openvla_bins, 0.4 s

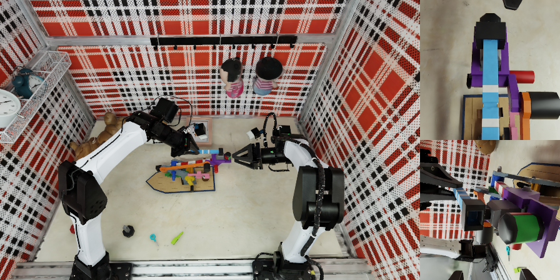R 99 68 819, -96 11 27, 29 46 84, 40. L -52 40 821, 68 42 60, 4 80 -60, 11. Camera 879, -1 -64 -77

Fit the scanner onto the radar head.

128 128 128 128 128 128 109 134 128 129 128 128 128 0
